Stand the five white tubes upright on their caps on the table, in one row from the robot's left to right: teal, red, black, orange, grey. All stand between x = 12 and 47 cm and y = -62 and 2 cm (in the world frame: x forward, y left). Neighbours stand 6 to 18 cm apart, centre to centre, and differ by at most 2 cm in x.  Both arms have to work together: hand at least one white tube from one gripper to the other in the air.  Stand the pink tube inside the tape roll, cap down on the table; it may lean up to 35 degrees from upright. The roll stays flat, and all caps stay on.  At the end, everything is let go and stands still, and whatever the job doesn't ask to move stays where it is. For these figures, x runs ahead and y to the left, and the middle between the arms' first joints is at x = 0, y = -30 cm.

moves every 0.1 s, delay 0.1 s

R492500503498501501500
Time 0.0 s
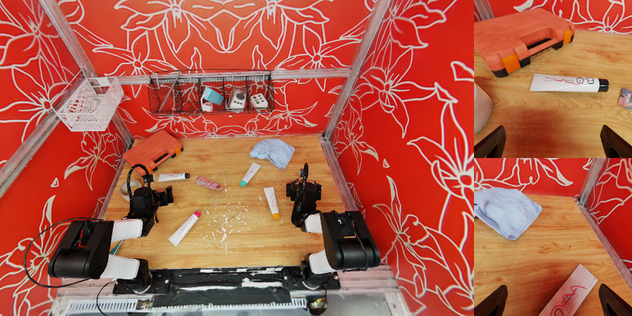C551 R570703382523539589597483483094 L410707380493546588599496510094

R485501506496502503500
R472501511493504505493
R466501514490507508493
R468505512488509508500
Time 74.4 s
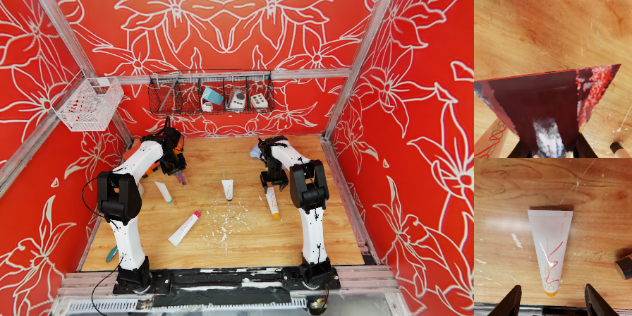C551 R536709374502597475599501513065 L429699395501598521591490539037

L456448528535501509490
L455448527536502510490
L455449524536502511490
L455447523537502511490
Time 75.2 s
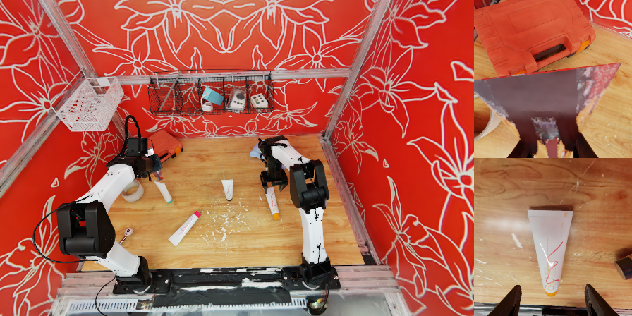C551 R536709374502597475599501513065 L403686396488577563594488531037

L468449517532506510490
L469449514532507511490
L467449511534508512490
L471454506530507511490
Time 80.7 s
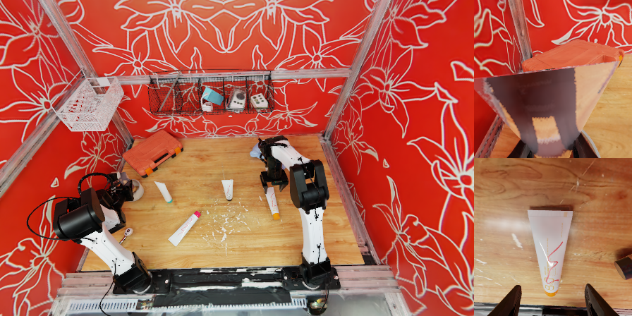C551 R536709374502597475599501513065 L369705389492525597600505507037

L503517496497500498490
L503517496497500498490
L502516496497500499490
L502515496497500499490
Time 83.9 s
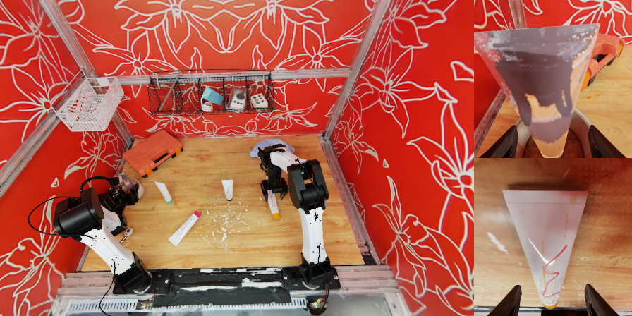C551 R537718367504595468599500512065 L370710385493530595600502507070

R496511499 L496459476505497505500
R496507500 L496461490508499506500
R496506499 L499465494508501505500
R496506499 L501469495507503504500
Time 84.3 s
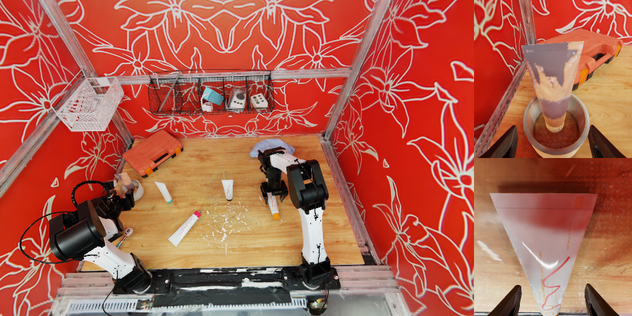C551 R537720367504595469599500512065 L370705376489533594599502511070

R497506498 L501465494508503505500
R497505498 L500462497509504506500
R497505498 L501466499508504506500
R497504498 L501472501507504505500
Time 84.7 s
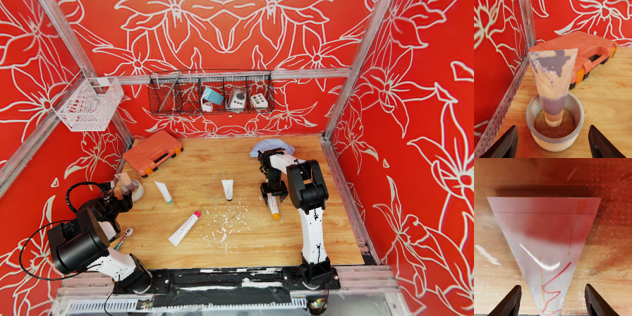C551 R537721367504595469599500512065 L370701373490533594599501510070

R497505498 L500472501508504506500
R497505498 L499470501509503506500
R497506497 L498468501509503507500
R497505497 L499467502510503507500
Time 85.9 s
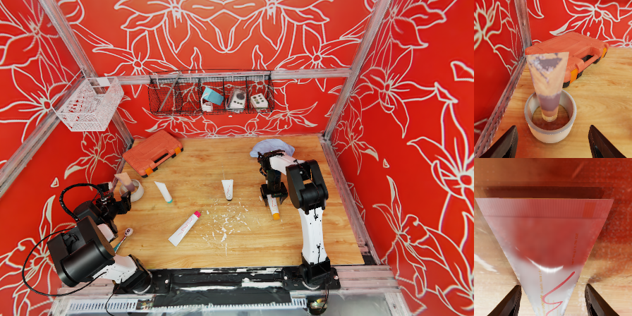C551 R537723366504595469599500512060 L372697370494532595600501506070

R498502499499500501492 L496481505507501505500
R499502499 L496486504505500504500
R500502499 L497490503503500503500
R500502499 L497494502
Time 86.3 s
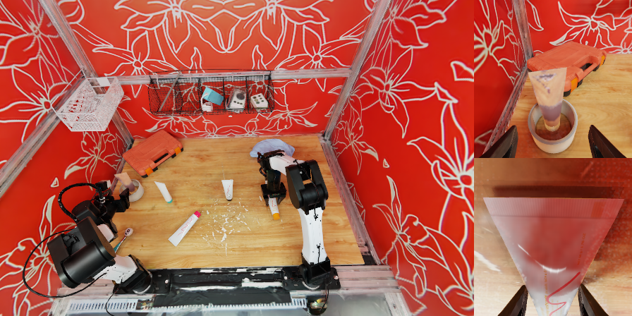C551 R537723366503595469599501512052 L371694371493527596600504506070

R501502499499500500460 L498497502
R501502499499500499460
R501502499499500499462
R501502499499500499462 L500502500
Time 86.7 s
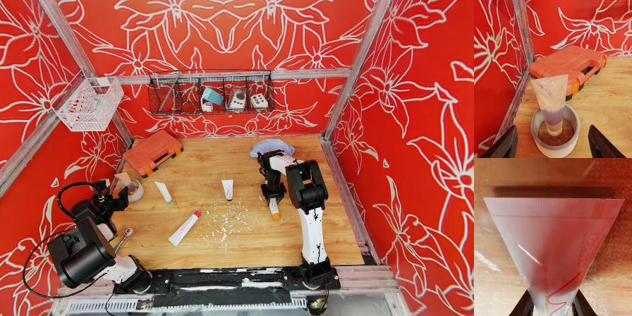C551 R536723366502595469599501512038 L370692372493525597600506506070

R501502499499500499463 L500502499
L500502500
L500502500
L500502499
L500503499
L501503499
L500503499
L500502499
L500502499
hold
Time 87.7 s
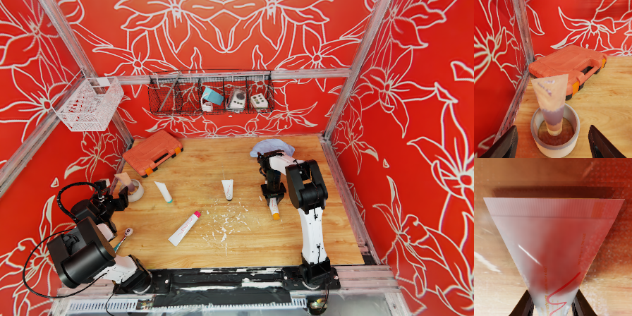C551 R536723366503595469599501512038 L370692372493525596600506506070

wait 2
R500498500503499500490
R500495500506499499490
R499488501514497499490
R498480504521496498490
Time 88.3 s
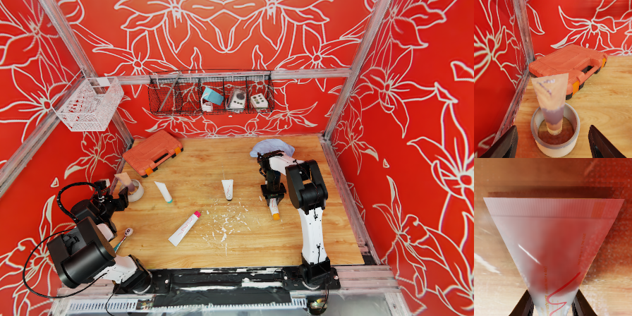C551 R536723365504595470599500513038 L370693372493526596600506506070

R496473509527495498490
R494466519532495498490
R494462525536496499490
R494461526537497499490
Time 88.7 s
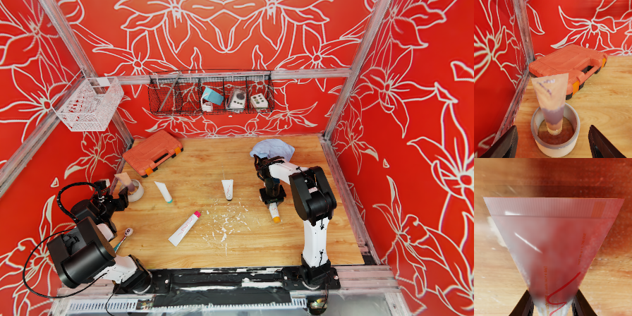C551 R535719363507599490598494519038 L370693372493526596600506506070

R494462526536497499490
R493462527536497499490
R493461528537497500490
R493459528538498500490
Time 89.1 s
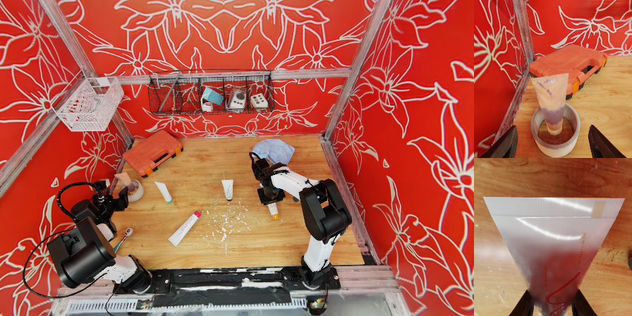C551 R533713364509599514597488522038 L370693372493526596600506506070

R492457528538498500490
R490455530539498501490
R490454530539499502490
R490452529540499503490
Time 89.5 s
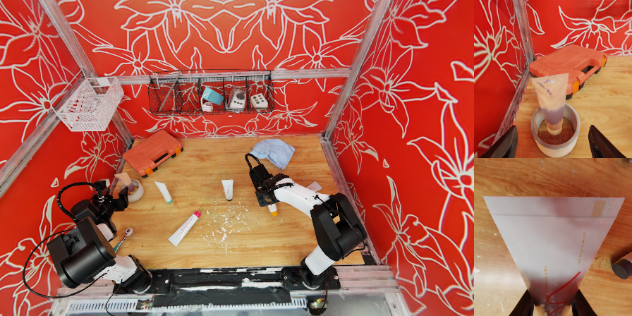C551 R531708366510591539595480524038 L370693372493526596600506506070

R489450529540499503490
R488447529541499504490
R487445530541500505490
R487443529542500506490
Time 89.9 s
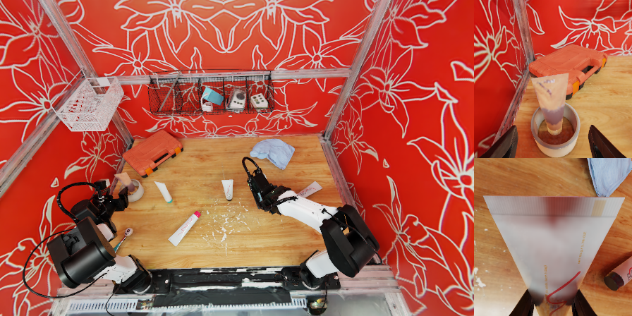C551 R528703368508578562594473522038 L370693372493526596600506506070

R486442528542501507490
R486440527543501509490
R485439526543502512490
R485438524543502514490
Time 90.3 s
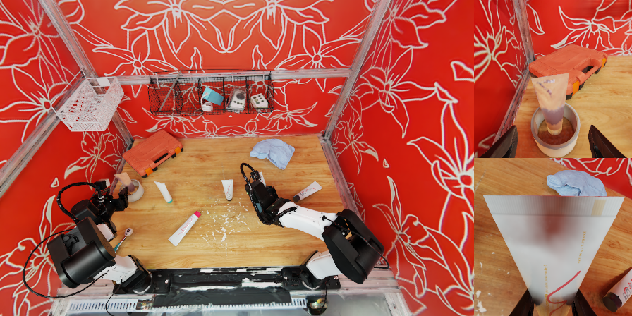C551 R524700371504559581593468518038 L370693372493526596600506506070

R486443521540503518490
R487451519536504521490
R492466515529506524490
R496476511523506526490
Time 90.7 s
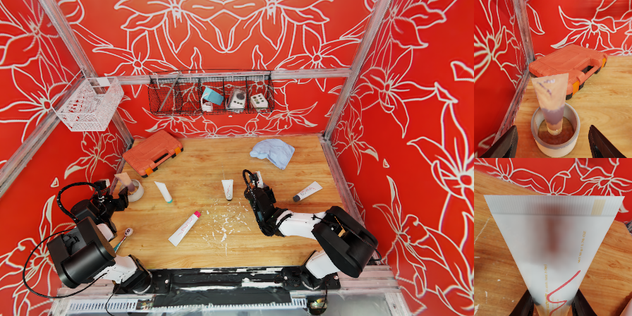C551 R521697375499538593595472512038 L370693372493526596600506506070

R500483508517506527490
R502486507514506526490
R502486507512505524490
R501487508510504521490
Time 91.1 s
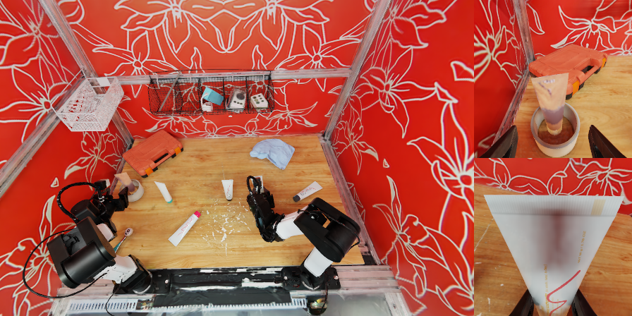C551 R521704374498533594598484507038 L370693372493526596600506506070

R499486508510503518490
R498485509511502516490
R499484508510502513490
R500487506508501510490
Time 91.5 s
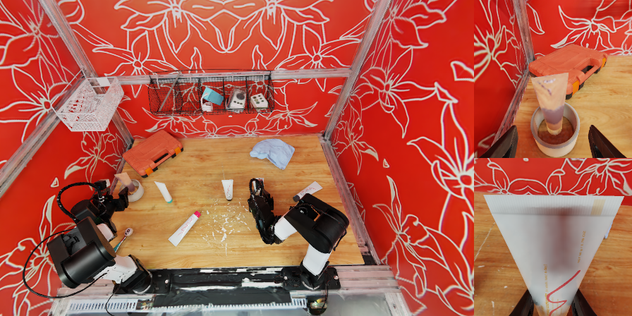C551 R520706375497531595600494505038 L370693372493526596600506506070

R501490505506501508490
R502490504505501507490
R502493504505501506490
R503495503504501505490
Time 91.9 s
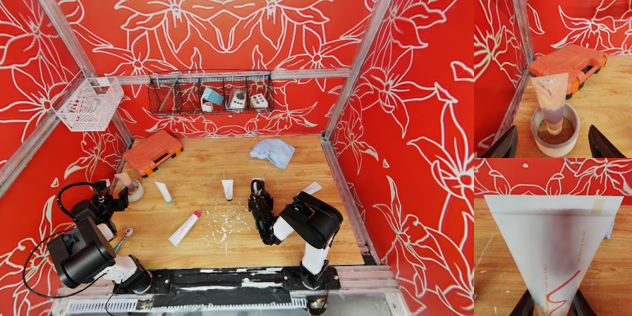C551 R520706375496528596600497504038 L370693372493526596600506506070

R503497503504501504490
R503499502503501503490
R504500502
R504501501
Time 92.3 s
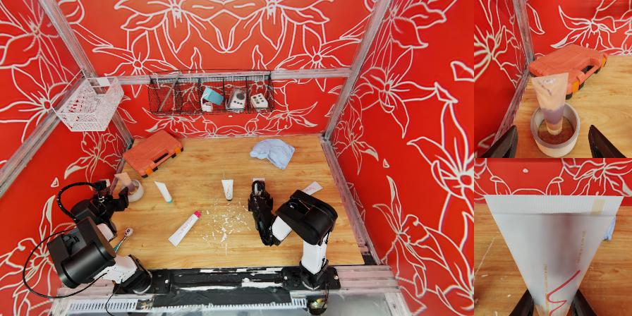C551 R520706376496525597600500504038 L370693372493526596600506506070

R504502500
R504502500
R504502500
R504502500
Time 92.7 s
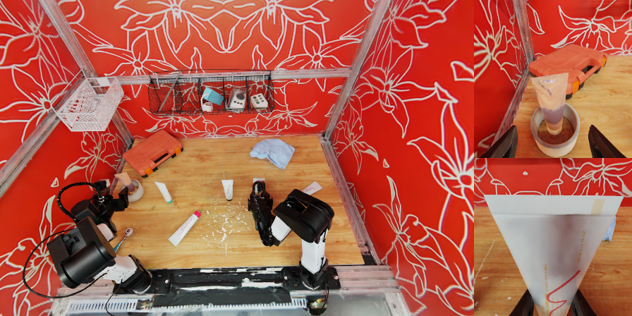C551 R519706376496523597600501503038 L370693372493526596600506506070

R504502499
R504502499
R504502499
R504502499
R504502499
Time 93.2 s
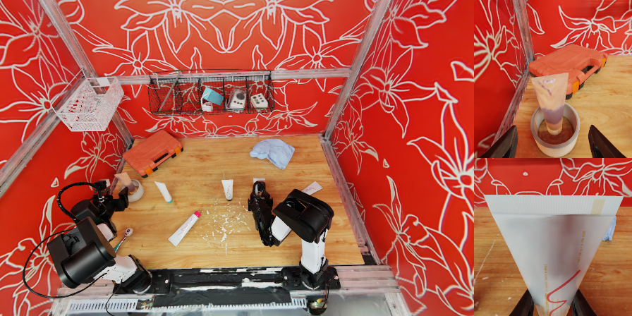C551 R520706376496523597600502504038 L370693372493526596600506506070

R503502499
R502501500
R502501500
R501500500499500500529
R500499500500500500529
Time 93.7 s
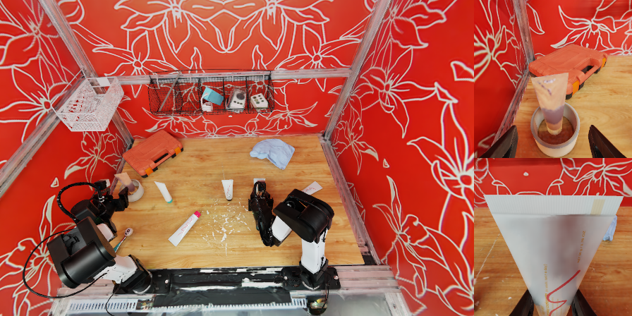C551 R520707376495523597600502504040 L370693372493526596600506506070

R500499500500500501525
R496487504505500504500
R494482506507500506500
R494480507508500506500
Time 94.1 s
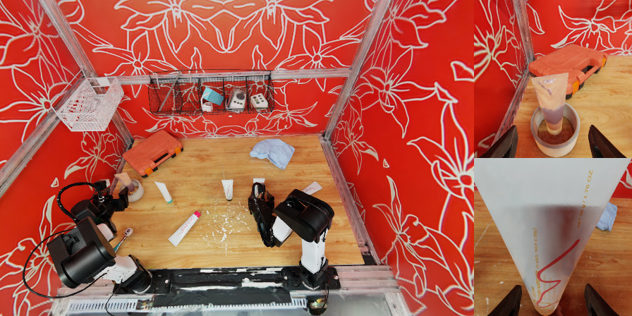C551 R521712374496531595600497505065 L370693372493526596600506506070

R496478498506501508500
R497476490505501510500
R507476478500502514500
R516478471496503516500
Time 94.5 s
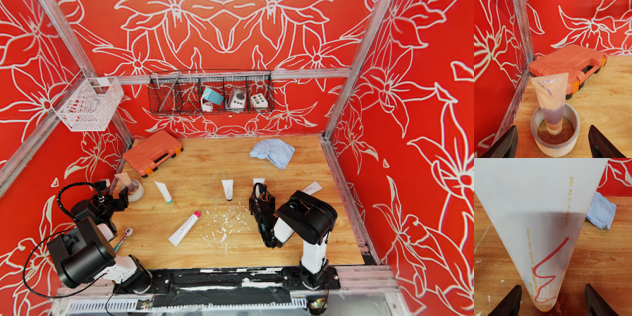C551 R523710372495531595600502504065 L370693372493526596600506506070

R516483475494504514500
R519492480489504514500
R525500483484505513500
R532503486480506514500
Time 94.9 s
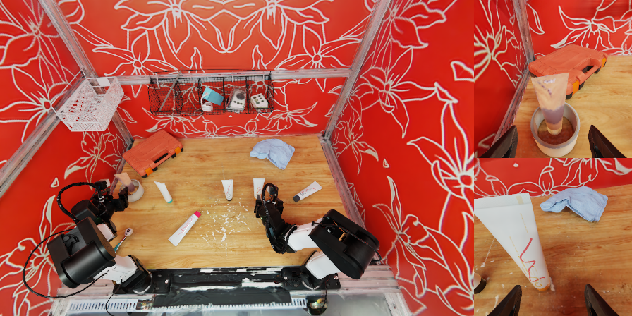C551 R529703365494537593599517499065 L370693372493526596600506506070

R534504489477506514500
R530507493475505513500
R525503496475504513500
R522501499476503513500
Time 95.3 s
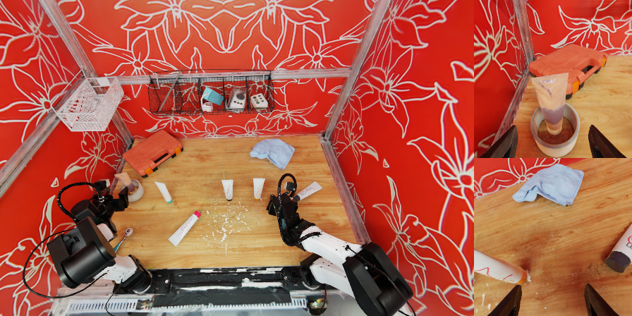C551 R542704364499554584595526484065 L370693372493526596600506506070

R521498501477503514500
R519496504478503514500
R518496507478503514500
R517496509479503513500
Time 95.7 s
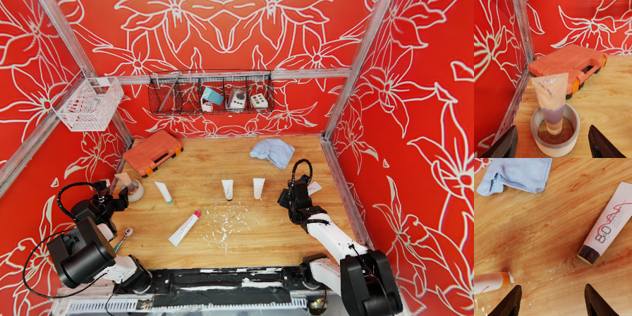C551 R553705366499574567589531467065 L370693372493526596600506506070

R518495510480504513500
R518494511480504512500
R519493512481504512500
R518494513481504511500
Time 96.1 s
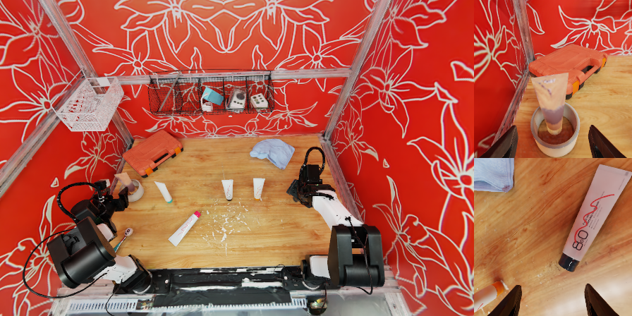C551 R562705370495588547580532449065 L370693372493526596600506506070

R519495512480504511500
R518497512480504510500
R518498512479504510500
R517499510479505510500
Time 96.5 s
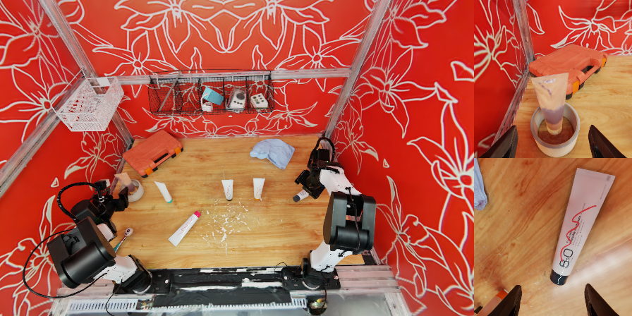C551 R571706377488596525570526434065 L370693372493526596600506506070

R515499508480505510500
R509498503485503508500
R505498499486503507500
R503498499487503507500
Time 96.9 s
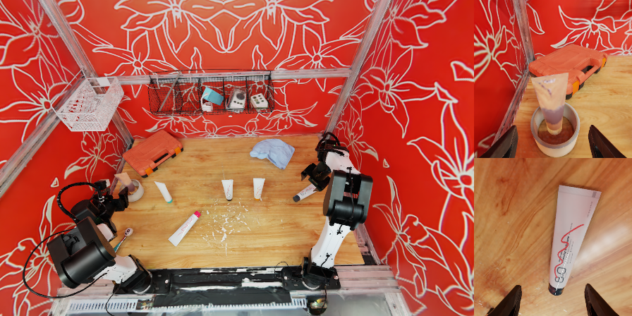C551 R577707381482598510565519426065 L370693372493526596600506506070

R505498503488503506500
R505499502489503505500
R503499500489503505500
R502499500489504505500
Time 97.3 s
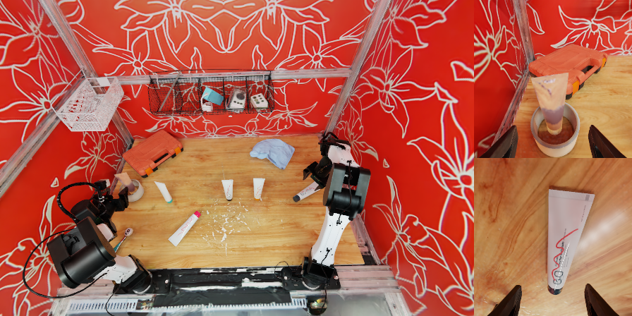C551 R579708383478597499561513422065 L370693372493526596600506506070

R502500501489504505500
R500499499491503504500
R499499497492503504500
R497498496493502504500
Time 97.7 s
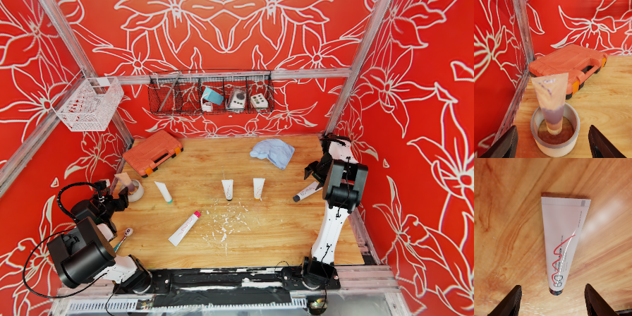C551 R580710384474596491558508419065 L370693372493526596600506506070

R498497498495502503500
R498497498497501502500
R498496498
R498495499
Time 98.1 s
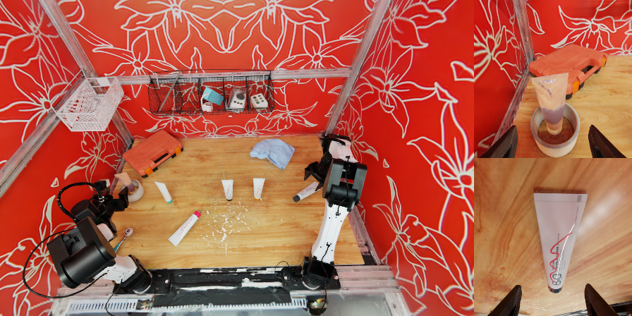C551 R580710383472595487556505417065 L370693372493526596600506506070

R498496500
R499496501
R499498501
hold
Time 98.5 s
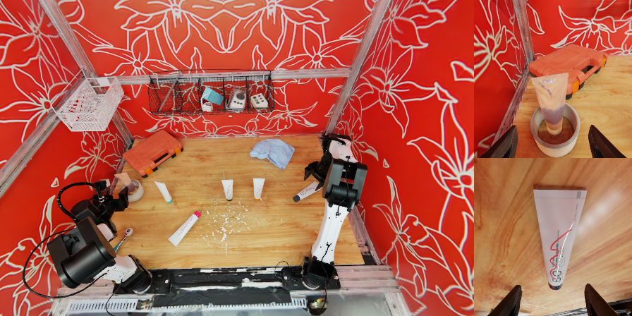C551 R580709383471595487556505417065 L370693372493526596600506506070

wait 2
R499506498499500500500
R497511496498500501500
R494520494496500501500
R493527493496500501500
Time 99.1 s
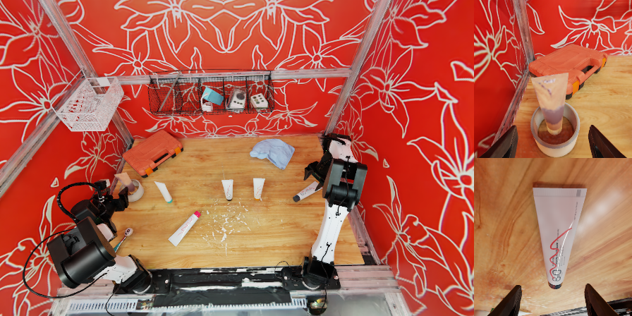C551 R580710382471594485556505417065 L370693372493526596600506506070

R493528495
R496520498
R495516501
R495514503502500499500
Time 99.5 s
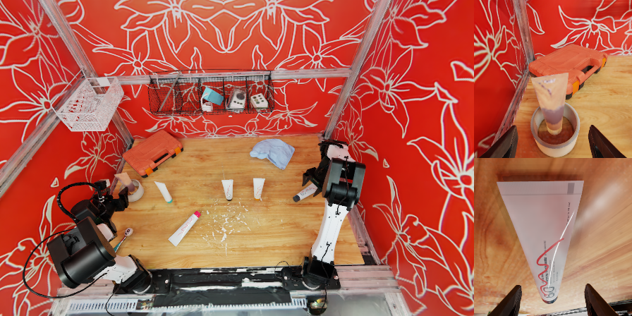C551 R579716379469593481555501416065 L370693372493526596600506506070

R494515501
R494513502
R493513501
R494512501
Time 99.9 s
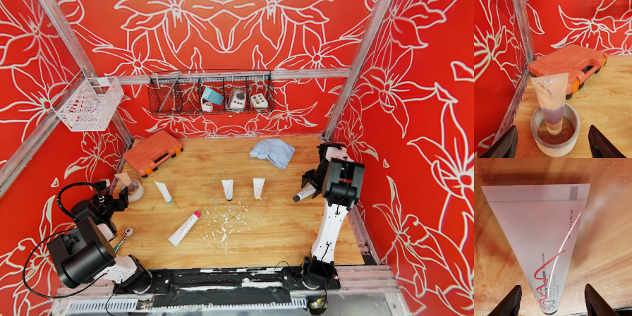C551 R578720379469593482554501416065 L370693372493526596600506506070

R493513501
R494511501
R495508502501498500485
R496506502500498500485
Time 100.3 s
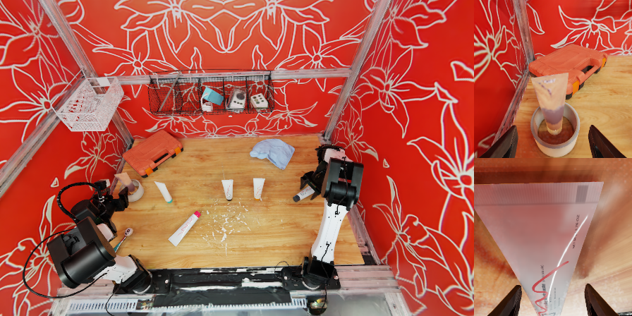C551 R577722379469594482554501416059 L370693372493526596600506506070

R496505502500498500492
R496503502
R497501503
R497501503
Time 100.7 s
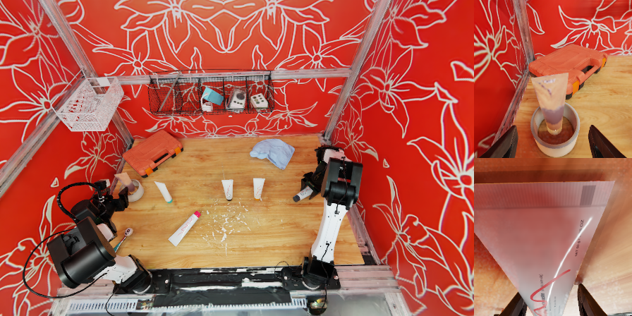C551 R576723378469593481554501416051 L370693372493526596600506506070

R499500502501499499460
R500500502501500499460
R501500501501500499465
R501500500501500499468
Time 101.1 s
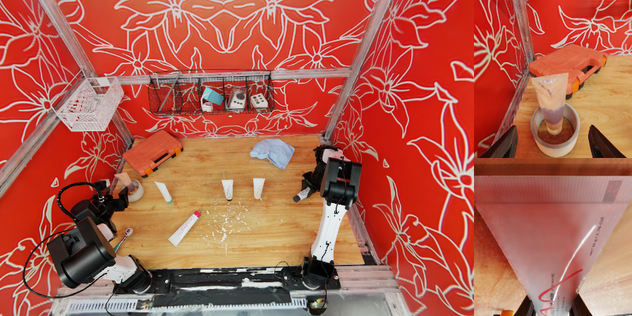C551 R576724379470593481555501417032 L370693372493526596600506506070

R501500500501500499468
R501500500500500499468
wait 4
R500496500502499497490
R500492500504499495490
R500485501508497489490
R501478502511495484490
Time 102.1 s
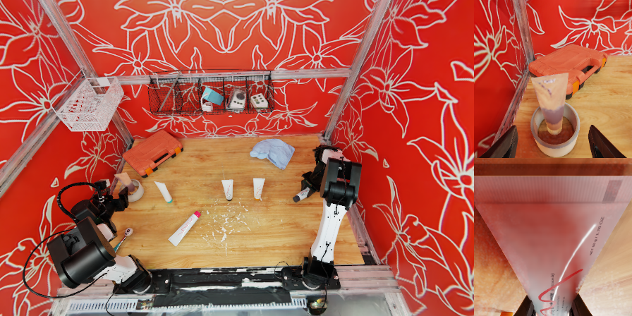C551 R575723379473595483556501417032 L370693372493526596600506506070

R502473504514495480490
R504469507517495478490
R506470508518496477490
R506472509518496477490
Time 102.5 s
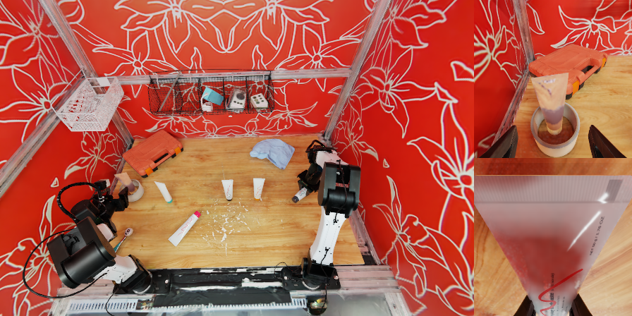C551 R573718378489599493562501422032 L370693372493526596600506506070

R507474509518496477490
R507474510518496476490
R507473510519497476490
R507472511520497476490
